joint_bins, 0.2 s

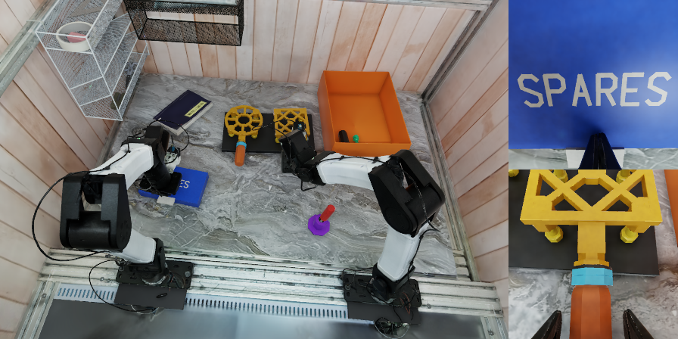R joints 41 107 60 -5 24 25, 382 -67 54, 68 6 -73, 10 -99 2, 52. L joints 3 82 45 -50 1 11, 229 313 44, 6 -1 -100, -15 -99 0, 0. Camera -186 33 894, 52 3 -85, 7 -100 1

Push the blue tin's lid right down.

129 117 136 107 129 128 146 128 120 141 107 128 128 0
